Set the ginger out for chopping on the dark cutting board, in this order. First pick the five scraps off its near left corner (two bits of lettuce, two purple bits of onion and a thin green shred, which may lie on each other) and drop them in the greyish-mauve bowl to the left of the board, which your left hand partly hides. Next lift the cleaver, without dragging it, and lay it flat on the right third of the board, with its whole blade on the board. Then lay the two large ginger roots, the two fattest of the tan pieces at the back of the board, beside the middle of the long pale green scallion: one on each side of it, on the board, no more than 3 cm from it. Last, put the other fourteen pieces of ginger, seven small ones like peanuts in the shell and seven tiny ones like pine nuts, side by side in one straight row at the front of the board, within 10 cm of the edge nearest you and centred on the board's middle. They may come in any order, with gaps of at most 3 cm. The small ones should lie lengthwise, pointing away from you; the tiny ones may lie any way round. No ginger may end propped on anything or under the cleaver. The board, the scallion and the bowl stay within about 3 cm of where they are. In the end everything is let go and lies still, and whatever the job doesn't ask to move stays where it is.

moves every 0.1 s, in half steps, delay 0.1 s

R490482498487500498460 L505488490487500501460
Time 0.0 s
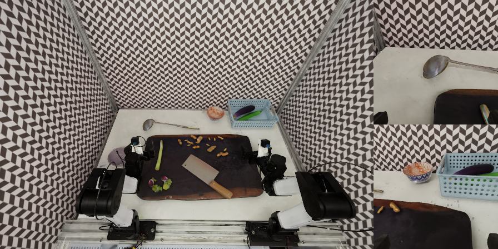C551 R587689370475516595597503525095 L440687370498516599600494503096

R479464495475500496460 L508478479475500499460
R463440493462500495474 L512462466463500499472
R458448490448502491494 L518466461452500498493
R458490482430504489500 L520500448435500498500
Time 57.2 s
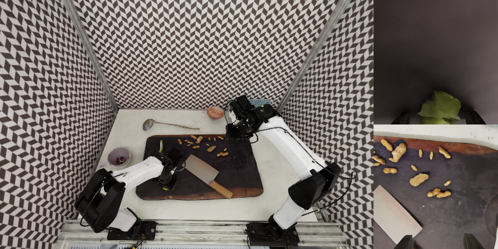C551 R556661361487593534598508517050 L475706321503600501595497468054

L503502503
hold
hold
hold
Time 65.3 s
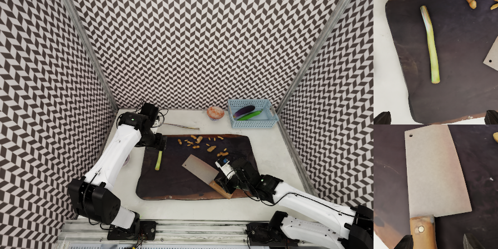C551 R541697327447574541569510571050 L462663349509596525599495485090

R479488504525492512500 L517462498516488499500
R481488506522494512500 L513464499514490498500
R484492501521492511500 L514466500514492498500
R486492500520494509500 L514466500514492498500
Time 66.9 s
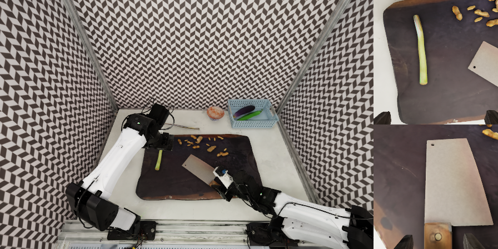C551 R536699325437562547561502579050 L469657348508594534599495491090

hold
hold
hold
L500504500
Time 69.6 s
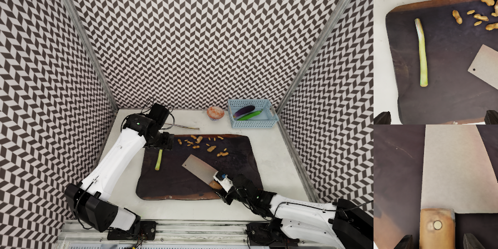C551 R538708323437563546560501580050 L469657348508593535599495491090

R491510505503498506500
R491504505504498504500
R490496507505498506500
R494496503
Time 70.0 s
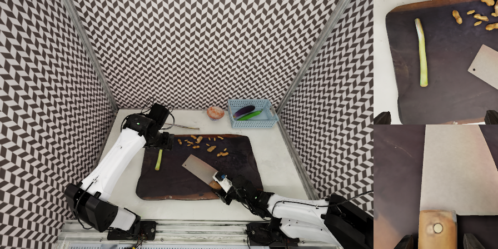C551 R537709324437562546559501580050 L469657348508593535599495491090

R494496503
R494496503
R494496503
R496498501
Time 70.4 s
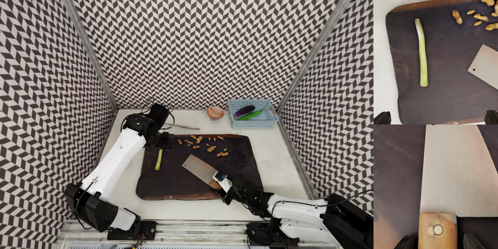C551 R537709324436561547559501580050 L469657348508593535599495491090

hold
hold
hold
hold
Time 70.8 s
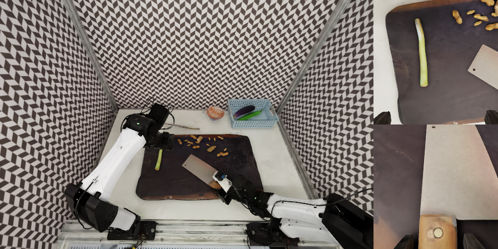C551 R537709324435560547559501581050 L469657348508593535599495491090

R501502499499500499492
R501502499499500499492
hold
hold
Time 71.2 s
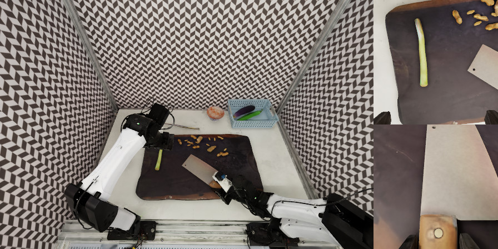C551 R537709324435560547559501581043 L469657348508593535599495491090

hold
hold
R500502500499500499460
R500500500500500500460
R500500500500500500465
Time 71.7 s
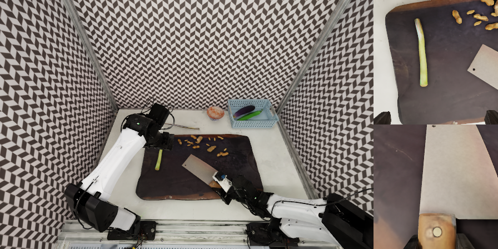C551 R537709324436561547559501581036 L469657348508593535599495491090

R500500500499500501465
R500500500500500500465
R500490500
R500482500
R500456500
R497434503
R494400505
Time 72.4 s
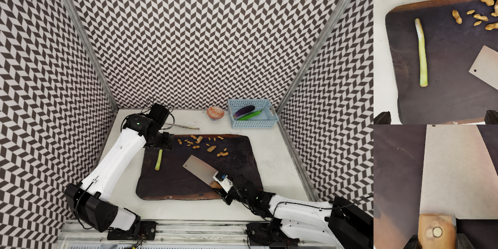C551 R538708323437563545559501581036 L469657348508593535599495491090

R488372511504500507490
R482384516508502512490
R478406521512502516490
R477434522514502517490
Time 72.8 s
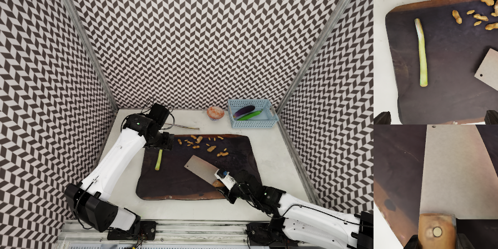C551 R540699321440568542558502581036 L469657348508593535599495491090

R478444523515502516490
R471436527518502522490
R466428531520502525490
R465428533520502525490
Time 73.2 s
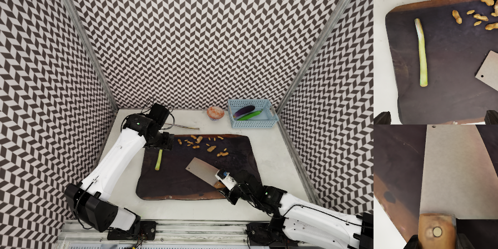C551 R541700320442572540558502581036 L469657348508593535599495491090

R466430531520502525490
R471442527519502520490
R478458521515502516490
R485474514510502510490
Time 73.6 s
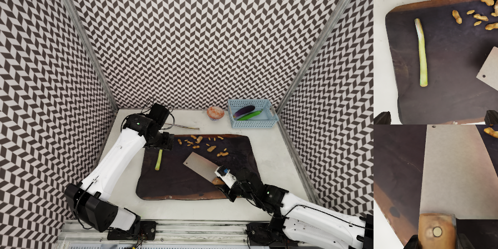C551 R538694322438565544559502581036 L469657348508593535599495491090

R493486510505502506490
R496492507
R498496504
hold
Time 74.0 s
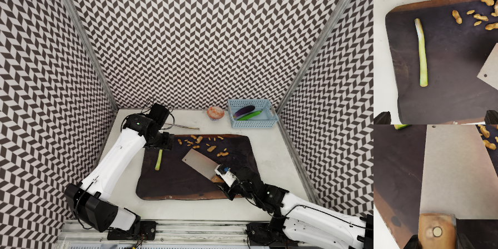C551 R537692324436561546559502581036 L469657348508593535599495491090

hold
hold
hold
R510498507500504500490 L517510506497508500460
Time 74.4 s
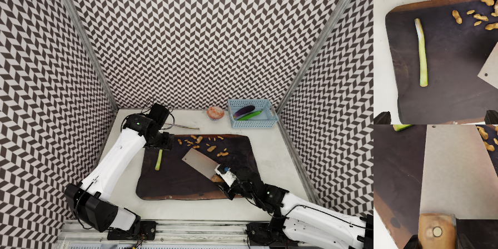C551 R537691324436561546559501581036 L469657348508593535599495491090

R518494516500510500490 L534522512496518501460
R532492528500520500490 L556536522494524503473
R546490537499530499490 L571550532496526504495
R553492538499532499490 L574552535496524504500
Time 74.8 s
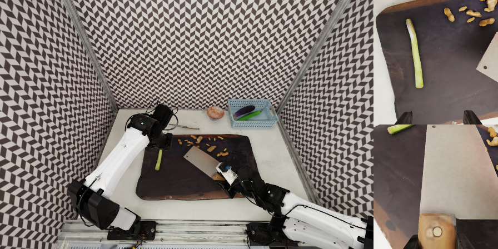C551 R539690327437560550563501577036 L474660349510594532599495483048

R561500539497534497490 L577550538499522501500
R564508536496536496490 L577548538499522501500
R563514532495534494490 L575544539500522500500
R564518528493534496490 L579540541500522500500
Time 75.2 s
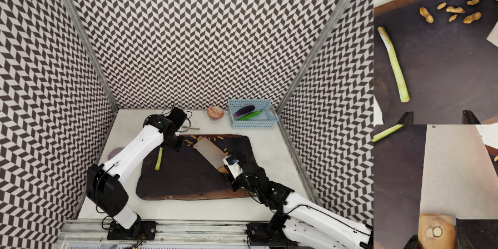C551 R546688333446558561576501565036 L485669352511596527596497472047

R567518528493534496490 L581536542504524499500
R567518528493534496490 L581534542504524499500
R568524526495536494490 L579538541503524497500
R570528522495536494490 L581540542501524499500
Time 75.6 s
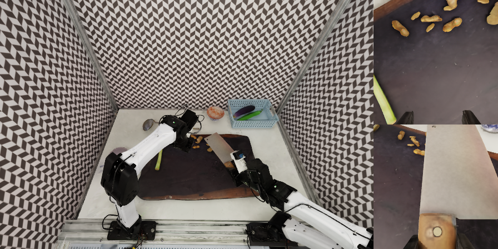C551 R555688339457558569586502551036 L496676356513596525592498460047

R569530521495534494490 L579540541501522499500
R572536518492536494490 L581542539501524499500
R574542518492536494490 L581544537501524499500
R572546515492536494490 L578544536501524499500
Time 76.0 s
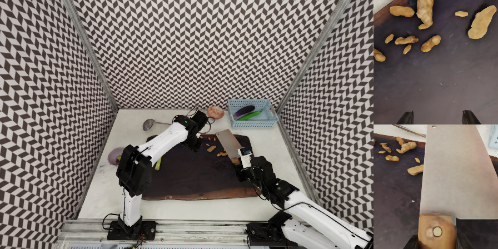C551 R564688343469558575593503536036 L507682361515596523587498450047

R563550509492530494490 L577544535500524497500
R549546503495524494490 L571542532500522497500
R540542498495520494490 L564538528499520499500
R534536498496516496490 L554532523500518500500
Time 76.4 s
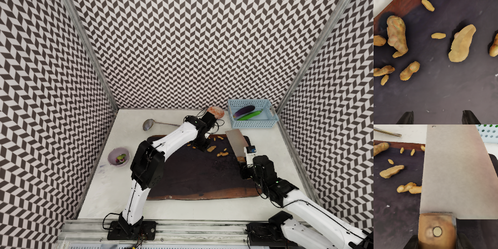C551 R571691345480559578597503523036 L518689365518596520581497441047

R530534497496514496490 L540524517500514500500
R526538495495510494490 L531524512499512501500
R520544492493508493490 L527522511499512501500
R519546491492506494490 L525524512497512500500
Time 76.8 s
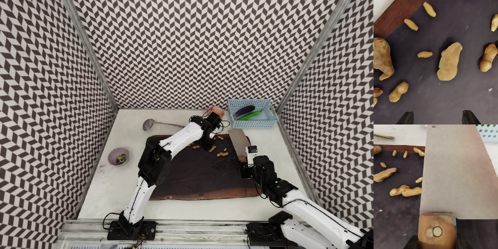C551 R573692346483558579598503519036 L524692368520596520577497436047

R519546488493506493490 L521526508496510501500
R519542488495506494490 L520526506496510501500
R517542489495504494490 L520524506497510503500
R517540489495504494490 L520524503497510503500
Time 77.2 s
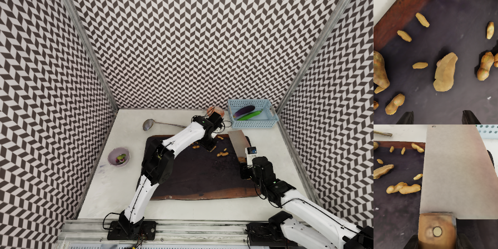C551 R573694346483559579598503519036 L526693370521596519574497433047

R517538489495504494490 L517522503497508503500
R516534488495504494490 L510520502496506501500
R514532489492504494490 L507518502496504501500
R516532488492504494490 L504516502
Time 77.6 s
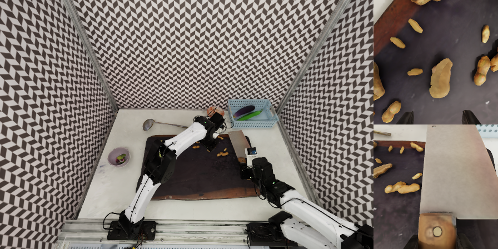C551 R573695346483558580598503518036 L528694370522596519572497431047

R516532488492504494490 L503516503
R516530488493504493490 L503516503
R513528488493504493490 L503514503
R512520492495504494490 L500510500
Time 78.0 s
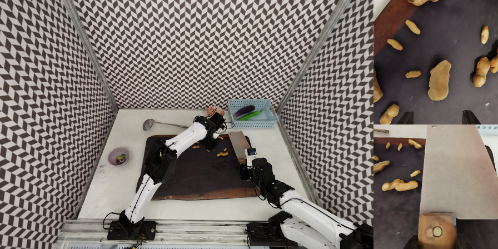C551 R574697346484559579598503518036 L529695370522596518571497430047

R507510496
R503504497
R503502497
R500504497
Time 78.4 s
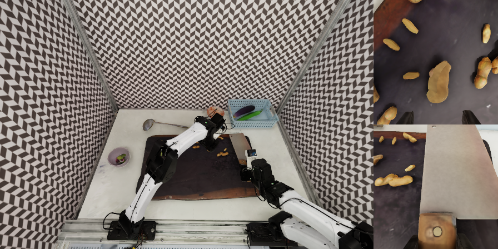C551 R575699345486561578599501516036 L529697370521596517571496430047

R500504497
R500504497
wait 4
R499518499
R499532499
R500534500
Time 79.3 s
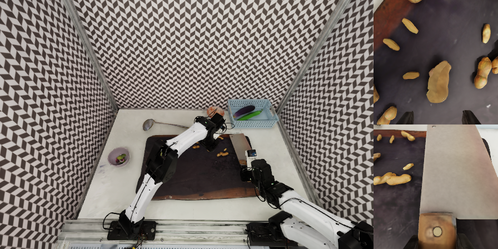C551 R576701344487562578599500516036 L529697370521596517571496430047

R498524504
R495506513508500506490
R492502515511498506490
R493504512508498506490
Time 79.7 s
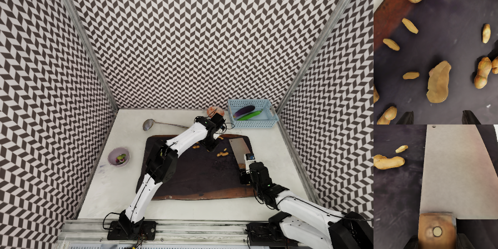C551 R576707343488564576599499516036 L529697370521596517571496430047

R493502510507498504490
R493504507
R494508505
R496512504
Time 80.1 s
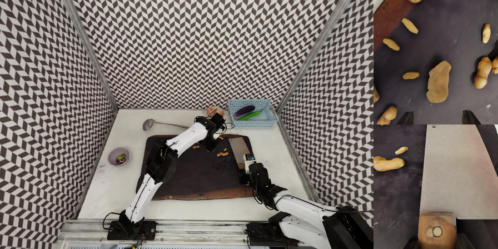C551 R576708344488562578599500516036 L529697370521596517571496430047

R496510501
R497508500
R496506498
R496504498
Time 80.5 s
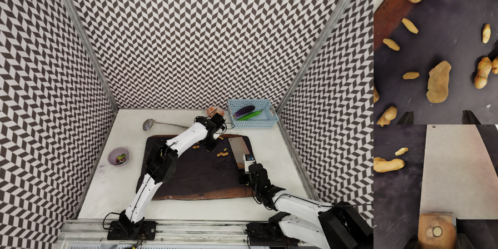C551 R576709345487560579599501516036 L529697370521596517571496430047

R497504497
R499504499
R497504497
R497504497
R497504497
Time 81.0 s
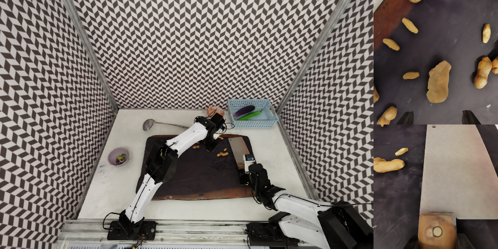C551 R576709345487560579599501516036 L529697370521596516571496430047

R497504497
R497504497
R497504497
R499504499
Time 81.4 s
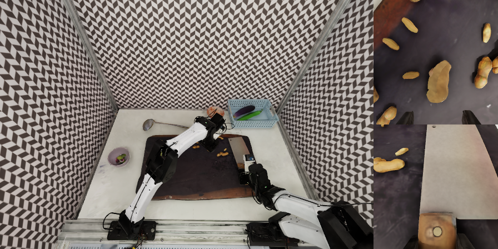C551 R576709345487560579599501516036 L529697370521596516571496430047

R499504499
R499504499
R500504497
R500504497
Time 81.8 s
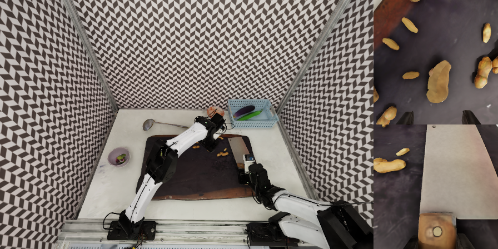C551 R575709345486560579599501516036 L529697370521596516571496430047

R500504497
R500502497
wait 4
R501502499
R501502499
R501502499499500499519 L505508506
R500502497499500499519 L511520512499500501500
R500502497499500499518 L512530513
R504508496 L512540513498498504500
R504502496 L507558507496498507500
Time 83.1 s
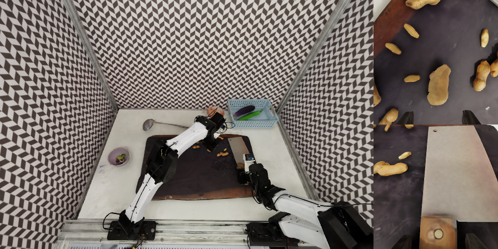C551 R575708346486559580599502517054 L530696371522596517571496430047

R504492496 L505568506496498504500
R503492494 L505554506
R503488494493500498500 L504546504
R505496490492500497500 L504538504
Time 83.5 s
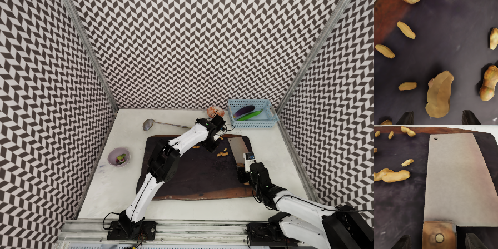C551 R575705346485557581599502517054 L530701371522596517571496430047

R505496487490500495500 L504536502
R505498487492500497500 L500538500496498504500
R506498489490500495500 L499540499494498505500
R506498489490500495500 L499540499494498505500
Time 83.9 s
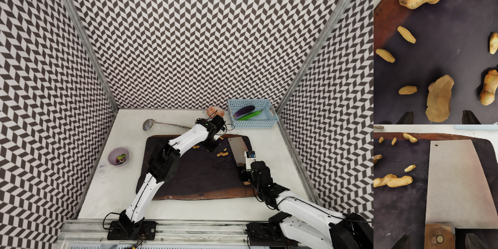C551 R575702346485557581599502517054 L531701372523596518571496430047

R505498490492500497500 L499542499494498505500
R505502490492500497500 L499542499494498505500
R505508490492502497500 L499542499494498505500
R505512490492500497500 L497542497494498505500
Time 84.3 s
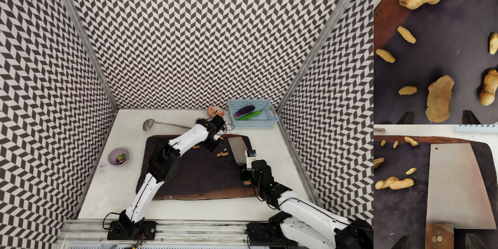C551 R575700346485558580599502517054 L531701372523596518571496430047

R503510492493502498500 L497542497494498505500
R504508493493502498500 L497538497494498505500
R503508494493502498500 L497524497
R504506496 L500508500
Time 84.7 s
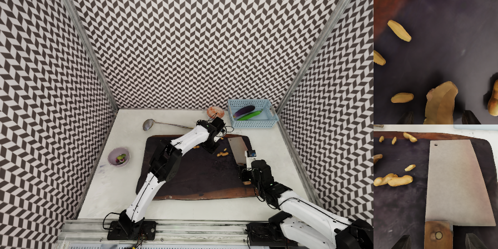C551 R575700345486559579599501517054 L531706371520597515571496430047

R503506497
R503506497
hold
hold
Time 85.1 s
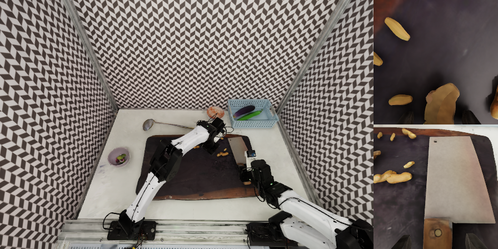C551 R575701345486561578599501517054 L531706371520597515572496430047

hold
hold
L500498500500500500483
L500498500500500500483
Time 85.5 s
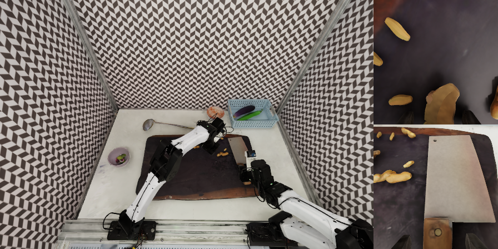C551 R575701345486561578599501516054 L531706371520597515572496431043

L500498500500502500490
hold
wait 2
L500498500500500500495
L500498500500500500495
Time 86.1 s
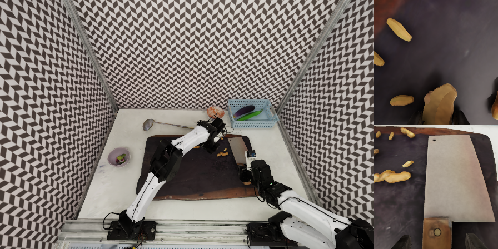C551 R576701345487561578599501516054 L531707372520597516572496431029

hold
hold
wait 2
L500498500501500499493
L500498500501500499493
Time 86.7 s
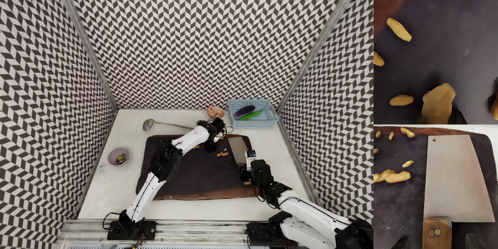C551 R576701345487561578599501516054 L531707372520597515572496431027

L499498499500500500494
L500498500500500500504
hold
L500498500500500500490
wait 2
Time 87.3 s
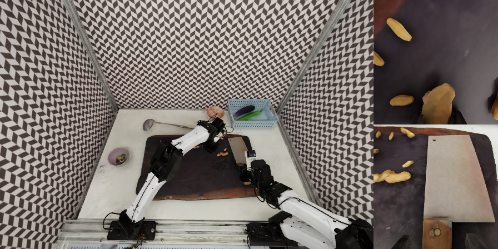C551 R576701345487561578599501516054 L531707372520597515572496431026

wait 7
L500490500
L500480500
L501460501
L501442501
L479446498501490499490
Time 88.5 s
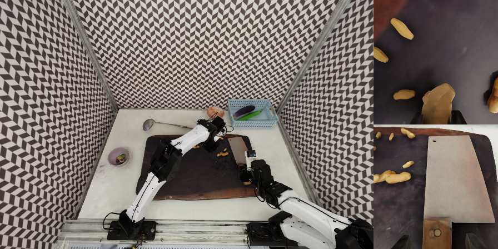C551 R576701345487561578599501516054 L531703372520597516572496431026

L451462489499482501490
L423472482497476503490
L410460489500472500490
L405448501504470496490
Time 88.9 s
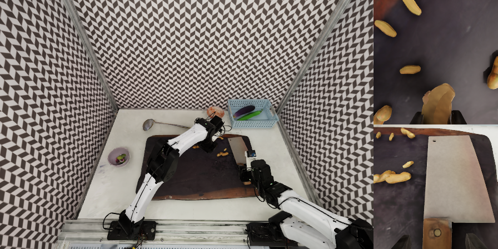C551 R576701345487561578599501516054 L524701368516598512576496435026

L436454511509476495490
L439464508509476495490
L433474502509476497490
L415478494506474497490
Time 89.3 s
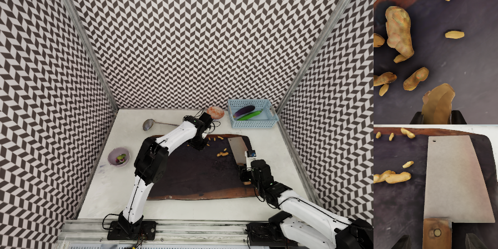C551 R576701345487561578599501516054 L513697368515598514583495444026

L436472502509480497490
L433470508510478496490
L432476503510478496490
L412484494509474497490
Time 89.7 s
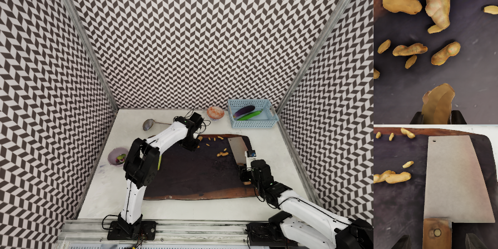C551 R576701345487561578599501516054 L502695366513598515588495453026

L435482501509478497490
L435482504511478498490
L432486503511478498490
L412492494507476499490
